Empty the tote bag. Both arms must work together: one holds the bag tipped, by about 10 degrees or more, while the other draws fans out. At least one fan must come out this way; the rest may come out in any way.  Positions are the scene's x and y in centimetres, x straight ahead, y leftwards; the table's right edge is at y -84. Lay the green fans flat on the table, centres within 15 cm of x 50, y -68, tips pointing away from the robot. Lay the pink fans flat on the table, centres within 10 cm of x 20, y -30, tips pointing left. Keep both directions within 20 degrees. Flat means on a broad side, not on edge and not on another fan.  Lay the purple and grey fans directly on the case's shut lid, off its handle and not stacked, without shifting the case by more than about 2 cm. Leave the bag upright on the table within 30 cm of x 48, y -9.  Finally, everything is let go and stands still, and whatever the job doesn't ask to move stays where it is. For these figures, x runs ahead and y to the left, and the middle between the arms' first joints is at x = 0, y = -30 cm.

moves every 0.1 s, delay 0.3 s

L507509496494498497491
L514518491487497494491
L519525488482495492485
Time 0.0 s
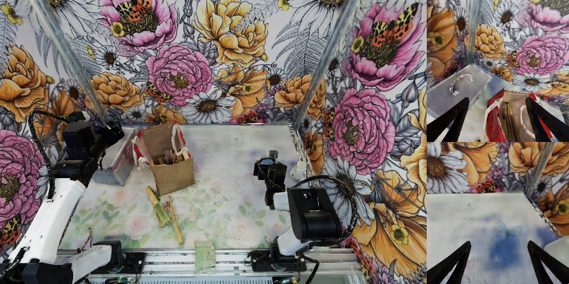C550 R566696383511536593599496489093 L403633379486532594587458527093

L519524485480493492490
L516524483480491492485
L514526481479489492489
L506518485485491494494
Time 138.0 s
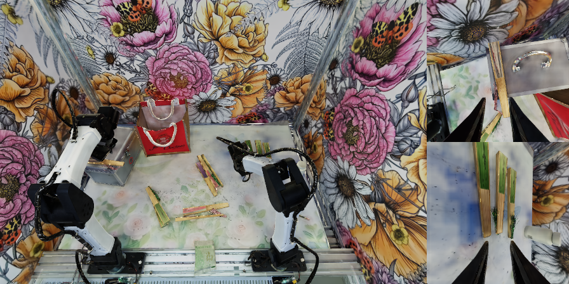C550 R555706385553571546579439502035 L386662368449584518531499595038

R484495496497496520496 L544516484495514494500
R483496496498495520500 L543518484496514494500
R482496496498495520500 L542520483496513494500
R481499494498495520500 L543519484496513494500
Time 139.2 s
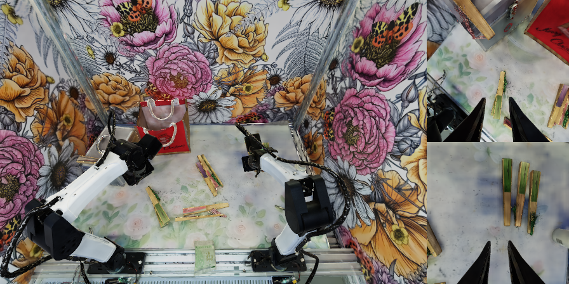C550 R546697380506589546598487512028 L426674351469590529573504568038

R463501483500487505500 L530515488497506495500
R465503484500488504500 L530517488496507496500
R466506483500488502500 L532519487495508496500
R461508480500485502500 L539523483494510496500
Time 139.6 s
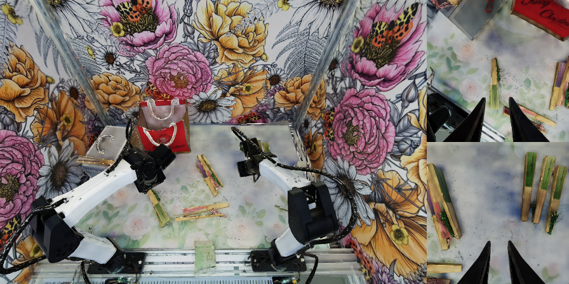C550 R536697372492590544597497524028 L439679346476592531583502556038

R468505486501488502500 L531521487494507497500
R470510488501489502500 L529526488494507498500
R470515488502488502500 L530529487494508498500
R464522483501485502500 L535533484493511499500
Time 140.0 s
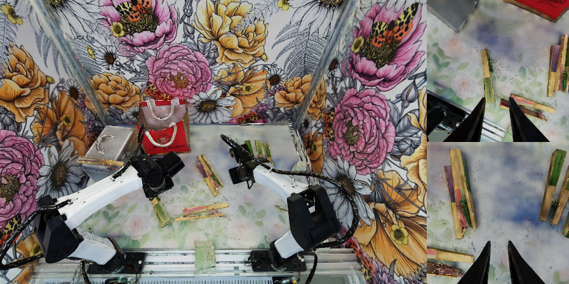C550 R526699366486590541593498536028 L448682342483593532589500546038

R470517488501488502500 L529527487494508499500
R481509498502492503500 L529528488494508498500
R489504504502496502500 L530529487494510498500
R492505504501497501500 L534532485493512499500
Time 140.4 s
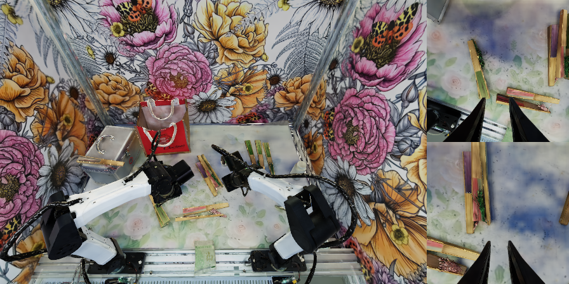C550 R518704359481590539589498546028 L457688339487594531593501537038

R493505502500497501500 L528528487493510500500
R495505502 L524525489494508500500
R496506501 L520522490494507500500
R497506500 L519522489494507500500
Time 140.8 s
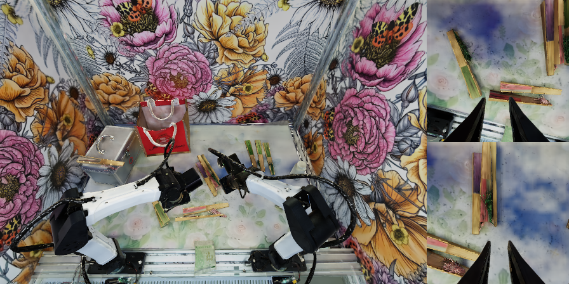C550 R516704359479589540587499549028 L465694335492595530596500527038

R498504500 L516522489494507501500
R499502500 L514520490495506501500
L511519491495505501500
L510518491495504501500
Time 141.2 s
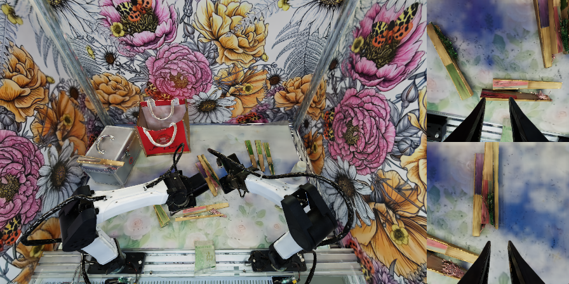C550 R515705360478589540586499550028 L471698334495596528598499520038

L509517491495504501500
L509517491495504502500
L508517491495504502500
L506516492495503502500
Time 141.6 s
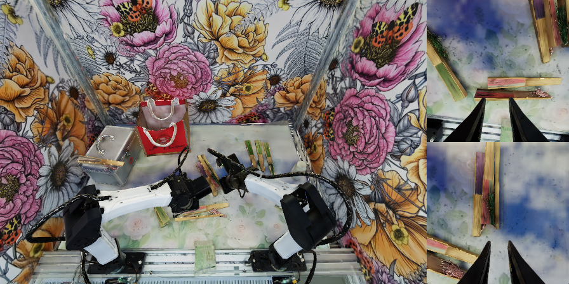C550 R515705360477589539586500551028 L474701333497596528599499516038

L504514493495502502500
L502512494495501502500
L501512494495501502500
L501511494495501502500
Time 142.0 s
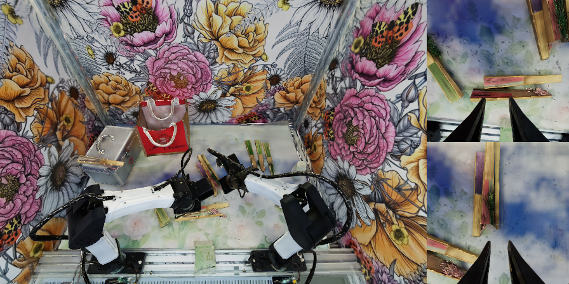C550 R515706360477589539586500551028 L476702332498596527599499513038

L501511494496501502500
L501510495496501502500
L501506496
L501502498
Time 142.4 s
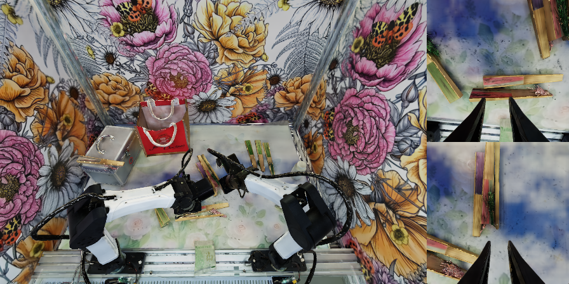C550 R515706360477589539586500551028 L476703331497597526599499513038

L500500499
hold
hold
hold
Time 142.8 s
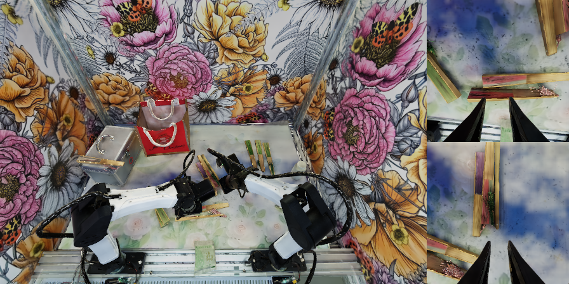C550 R515706360477589539586500551028 L476705330496597523599501512038

R500513498 L500507498
R499526496 L500515496
R497529500 L499522494
R493524505 L499526494
R491512510 L502520497
R492506509504500502500 L504513500502498498500
